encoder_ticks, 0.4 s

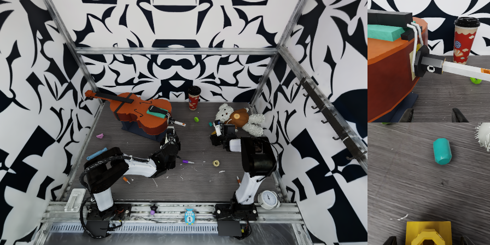R joints 2 106 46 13 -12 -13, 431 -255 21, 67 23 -71, 32 -95 0, 54. L joints -57 105 47 48 -56 -8, 352 17 166, 99 0 -11, 0 -100 -1, 33. Camera -137 -39 897, 61 -1 -79, 0 -100 1
2071,3253,2572,2197,1909,1904,54,1403,3242,2583,2594,1407,1952,33

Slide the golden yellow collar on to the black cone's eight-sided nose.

2071,3255,2576,2196,1910,1904,0,1403,3242,2583,2594,1407,1952,33
